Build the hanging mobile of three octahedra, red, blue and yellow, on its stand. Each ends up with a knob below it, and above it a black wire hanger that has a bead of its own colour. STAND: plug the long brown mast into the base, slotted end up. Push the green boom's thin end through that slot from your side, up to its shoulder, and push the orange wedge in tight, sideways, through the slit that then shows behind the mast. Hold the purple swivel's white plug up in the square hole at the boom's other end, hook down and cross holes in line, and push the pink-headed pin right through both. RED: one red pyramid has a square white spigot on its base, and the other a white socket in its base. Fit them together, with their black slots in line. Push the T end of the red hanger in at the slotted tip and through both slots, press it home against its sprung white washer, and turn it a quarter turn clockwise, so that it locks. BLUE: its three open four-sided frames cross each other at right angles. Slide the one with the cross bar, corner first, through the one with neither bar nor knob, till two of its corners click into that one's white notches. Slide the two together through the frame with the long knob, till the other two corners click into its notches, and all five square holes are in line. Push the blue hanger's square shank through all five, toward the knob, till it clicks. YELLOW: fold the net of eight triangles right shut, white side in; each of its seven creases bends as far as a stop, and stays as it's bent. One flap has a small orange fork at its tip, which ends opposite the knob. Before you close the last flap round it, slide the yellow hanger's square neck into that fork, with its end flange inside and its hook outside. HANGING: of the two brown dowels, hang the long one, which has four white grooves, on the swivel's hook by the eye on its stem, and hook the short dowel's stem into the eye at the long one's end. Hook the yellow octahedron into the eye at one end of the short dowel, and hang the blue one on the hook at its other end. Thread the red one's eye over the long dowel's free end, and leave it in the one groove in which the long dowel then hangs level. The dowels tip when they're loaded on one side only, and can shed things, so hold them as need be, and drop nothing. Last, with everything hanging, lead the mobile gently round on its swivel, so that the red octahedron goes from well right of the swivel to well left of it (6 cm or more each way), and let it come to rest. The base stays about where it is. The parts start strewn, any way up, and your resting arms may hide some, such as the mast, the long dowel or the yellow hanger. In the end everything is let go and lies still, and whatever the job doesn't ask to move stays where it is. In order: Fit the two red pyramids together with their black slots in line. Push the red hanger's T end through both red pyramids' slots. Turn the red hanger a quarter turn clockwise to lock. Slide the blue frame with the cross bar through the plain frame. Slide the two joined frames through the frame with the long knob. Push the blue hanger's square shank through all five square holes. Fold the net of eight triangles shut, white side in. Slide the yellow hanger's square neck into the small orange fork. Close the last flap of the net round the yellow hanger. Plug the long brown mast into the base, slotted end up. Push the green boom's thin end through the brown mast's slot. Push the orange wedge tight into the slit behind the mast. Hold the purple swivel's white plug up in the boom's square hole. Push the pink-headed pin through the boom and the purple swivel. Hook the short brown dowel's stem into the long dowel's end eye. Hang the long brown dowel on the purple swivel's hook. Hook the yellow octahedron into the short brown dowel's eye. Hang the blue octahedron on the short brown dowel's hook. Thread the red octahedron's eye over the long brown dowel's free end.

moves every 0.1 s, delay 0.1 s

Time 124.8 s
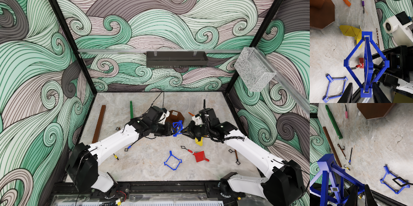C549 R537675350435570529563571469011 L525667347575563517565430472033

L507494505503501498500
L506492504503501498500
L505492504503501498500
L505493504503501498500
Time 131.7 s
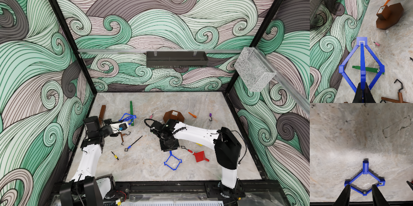C549 R521700335508600502599492515034 L452670368556535575530576442004

R509502498500500494500 L491503492513506509497
R506502498500500496500 L490505492511504507497
R503501499 L492506492509504506497
L495506492507504505497
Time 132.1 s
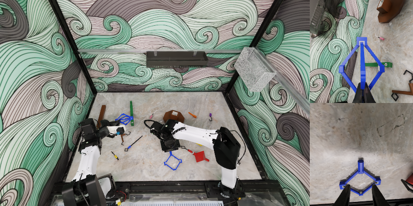C549 R523700335513599503598487515034 L448669367556530577520586452004

L495506492506504504497
L495507492505503504497
L494509492505503503497
L497510493503503502497
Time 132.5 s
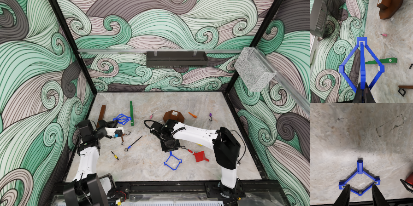C549 R523700335513599503598486515034 L445669367555527579514590460004

L499510493
L502510494
L502510494
L502511494497501498497
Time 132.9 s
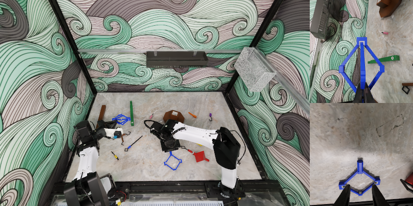C549 R523700335513599503598486515034 L444668367556525579510593463004

L502511494497500498497
L501509495497500498497
L501505496
L500501498
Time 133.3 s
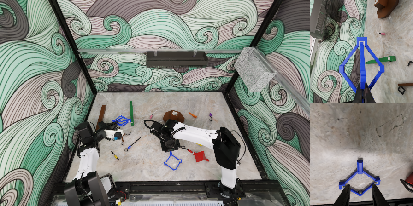C549 R523700335513599503598486515034 L445671366556526579511592462004

hold
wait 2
R501511500
R502520501499501500500
R503525501
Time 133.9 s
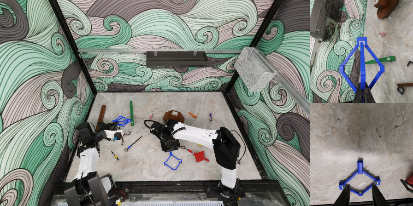C549 R523701335513599503598487515034 L445671365556526578511592461004

R505528500
R503524500
R502520501
R502518502
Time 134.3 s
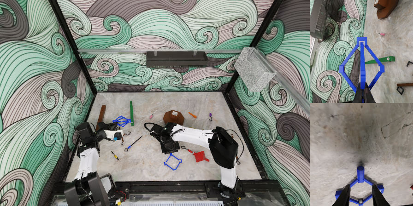C549 R523707335514599502598486515034 L445671365556526578512591461004

R503517501499501501500
R504514500
R504513500
R505513500
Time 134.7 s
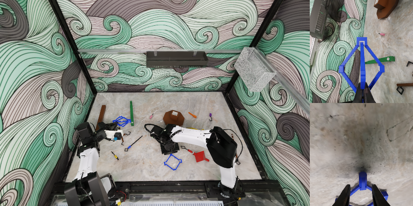C549 R523710335513599503598486515034 L445671365556526578512591461004

R506515500
R506513500
R505510500
R505507499
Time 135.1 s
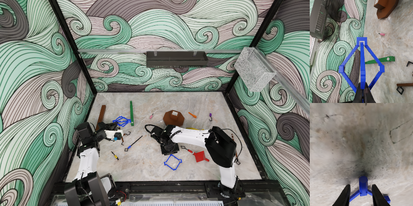C549 R523713335513599503598487515034 L445671365556526578512591461004

R505506499
R506506499
R505504499
R503502499
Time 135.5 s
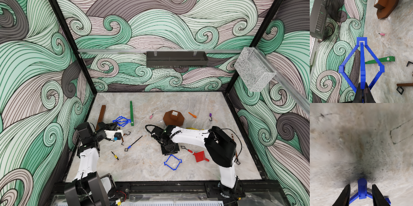C549 R524714335513599502598487514034 L445671365556526578512591461004

R501501499
hold
R501500499500500500466
R501499499500500500466
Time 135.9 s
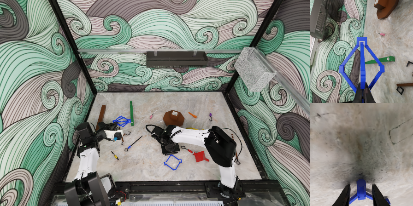C549 R524714335513599502598487514024 L445671365556526578512591461004

R502499499500500499487
R501498500500500499489
R501498500500500499489
R501498500500500499489
R501498500
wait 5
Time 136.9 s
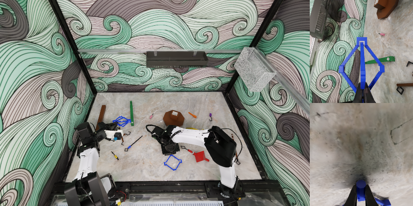C549 R524714335513599501598487514013 L445671365556526578512591461004

R499498501
R498498502
R497499502
R497499502
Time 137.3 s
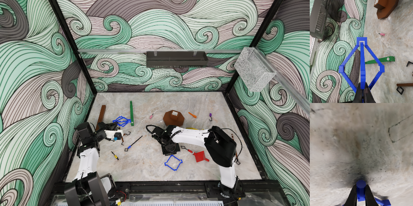C549 R525714335514599501598486514013 L445671365556526578512591461004

R499487500 L511501502
R501476498500500500490 L523502505499500501497
R501463499500499501490 L533503508499500502497
R501452501502498503490 L534502512499498504497
R502456500502498504490 L522501513500496504497
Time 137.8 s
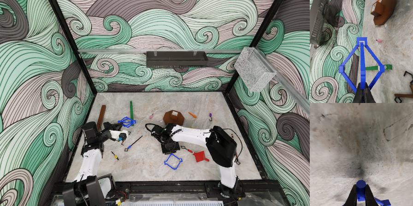C549 R524709335514599501598486514013 L454673365560528575510590458004

R503455502503496506490 L518500513501494503497
R504456504504495507490 L517500513501494503497
R503452507505494509490 L522501513501494503497
R501462506504495507490 L513499512501495502497
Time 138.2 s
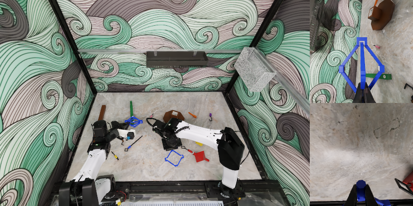C549 R524696337509600504598491516013 L463674366560531574507590456004

R499461507505494509490 L514497510502494501497
R499461507505492510490 L518494508504494500497
R499461508506492511490 L524493505504495500497
R496460511508490515490 L528491503505495498497
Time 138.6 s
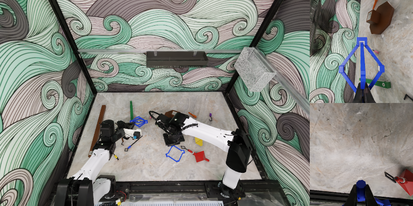C549 R524686339501600509598497521013 L471675367560533573506589455004

R493463513509488518490 L529488503506493497497
R492474511507490515490 L521488504506493497497
R489476514509489517490 L522486505506492497497
R488478515510487519490 L523484506506491496497
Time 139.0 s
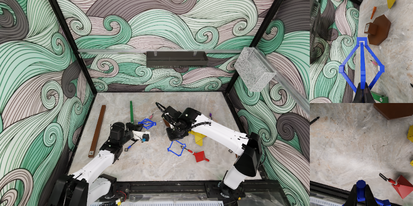C549 R524676343488598517595507529013 L482675364561532573507589455004

R487474518512485522490 L524485504506493496497
R485469520514484525490 L519485506506493496497
R482466521515483526490 L506484510507492497497
R480466521516482526490 L501484511507493497497
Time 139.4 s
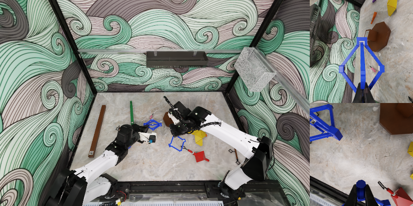C549 R525671348471593523590518539013 L490675362560531574509589456004

R479465522516482526490 L499483510507495497497
R479463521517481527490 L500484509506496497497
R479461521518481527490 L501486508506497498497
R479458519518481528490 L501486507505497498497
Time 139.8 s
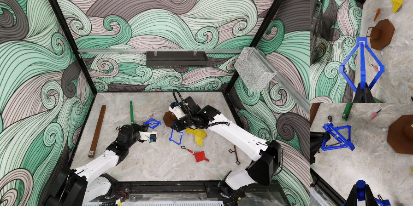C549 R523665355451583527580530552013 L490674363558529576511590457004

R478456519519480528490 L501487506505498498497
R479455518519480528490 L501488504504499498497
R480455517520480528490 L502490503503500499497
R481454516520480528490 L502493502
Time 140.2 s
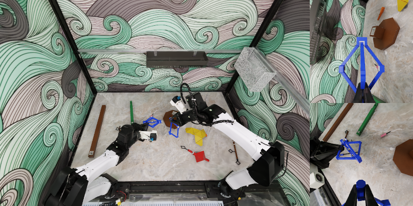C549 R521658362432568528566539565013 L490672364556526578513591460004

R481460515521479528490 L502496501
R482465515521479528490 L501499500
R483483513519481525490
R485493510516483521490
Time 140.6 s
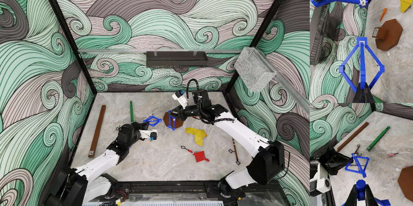C549 R518651368416548526548542577013 L490670365557525579513591462004

R487496506515485518490
R488491505515487516490
R491488503515489514490
R493489502513491513490
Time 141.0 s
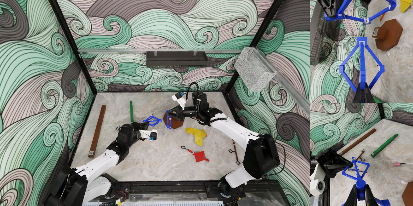C549 R516655371409535520535543583013 L490671365557525579513591462004

R495491501512492511490
R495494501510492511490
R496495502509493510490
R496495501508493509490
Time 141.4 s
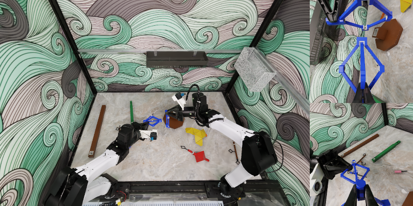C549 R515656372406528518529539587013 L490670365557525579513591462004

R497493499507494508490
R498491497507495507490
R499491496506496506490
R499491496505496505490
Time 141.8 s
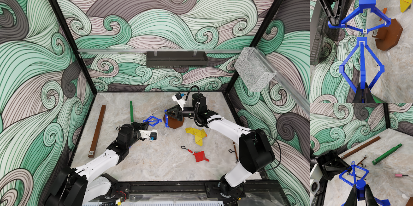C549 R514657373404524517526538589013 L490671365557525579513591462004

R499492496505496504490
R499492496504496504490
R500493497504497503490
R500494498503498503490
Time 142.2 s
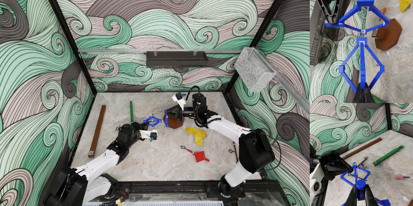C549 R514656373404522515523537590013 L490671365557525578513591461004

R500495499503499502490
R500497499
R500498500
hold
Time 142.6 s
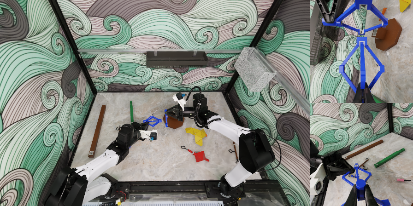C549 R514655372403519514521535591013 L490671365557525578513591461004

hold
hold
L507499501
L514498501
L522496501500501500497
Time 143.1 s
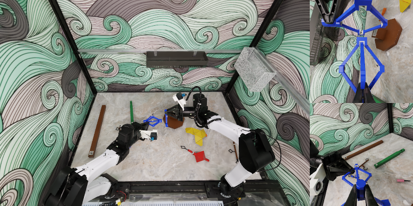C549 R514655372403519514521535591013 L491671365557526578512591461004

L523495502
L515495503
L511496503
L509497503
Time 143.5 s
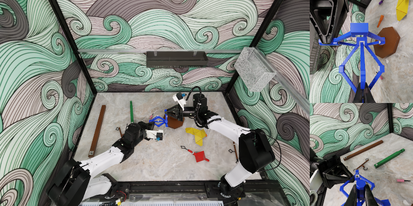C549 R514655372403519514521535591013 L499670364559526576510592461004

L511497502
L510496502
L506495502
L505495502501498498497
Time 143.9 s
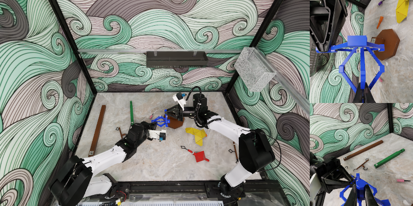C549 R514655372403519514521535591013 L502670364558527577509591460004

L506495502
L509496502
L508496502
L505497502
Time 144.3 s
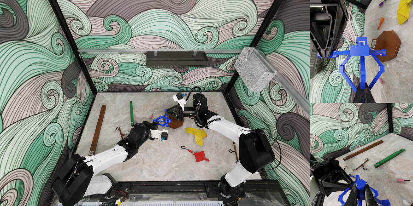C549 R514655372403519515521535591013 L505669364558527577509592461004

L501497502501499497497
L500497502501499497497
L500496502501499497497
L500497501
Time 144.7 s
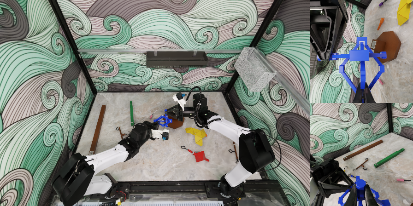C549 R514655372403520515521535591013 L505669364558527577509592461004

L500497501
hold
hold
hold
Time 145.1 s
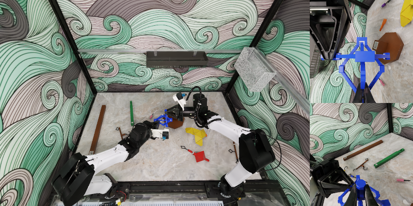C549 R514655372403519515521535591013 L505668365558525578512592462004

L500502499
L500503499
L500503499
L500503499
L500503499
L500503499
L500503500
L501503501500501500497
L501502501
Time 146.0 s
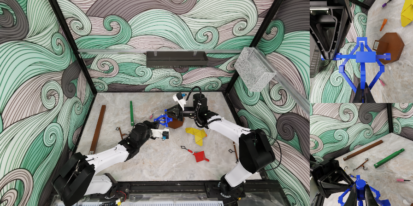C549 R514655372403519515521535591013 L506668365558525578512592462004

hold
hold
hold
hold
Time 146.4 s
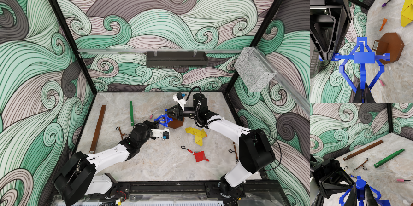C549 R514655372403519515521535591013 L506669365558524578512592462004

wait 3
L503501499
L505500498
L507499498
L508498499500501500497
L507497500
L506495501
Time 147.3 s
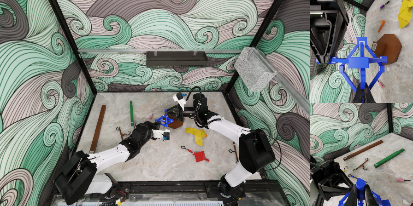C549 R514655372403520515521535591013 L507670365559525577511592461004

L505494501
L505493502
L505493502
L505493501
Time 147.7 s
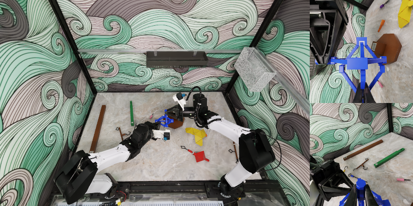C549 R514655372403520515521536591013 L507670365558525577511592461004

L505493501
L505493501
L504494501
L503494501
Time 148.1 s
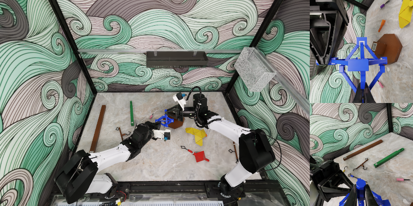C549 R514655372403520515521536591013 L508670365558525577511592462004

L502495500
L502495500
L502495500
L502495500
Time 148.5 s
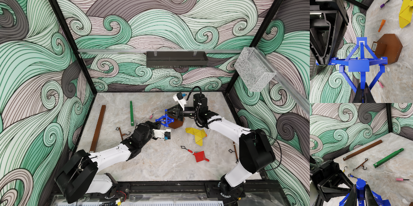C549 R514655373403520515522536591013 L508669365558526577511592461004

L502496500
L502496500
L501496500
L501496500
L502496500
L501496499
L501497500
L501497499
L501497499
L501497499
L501497500
L501497500
L501497500
L498497500
L495497501
L494496502
L494497501
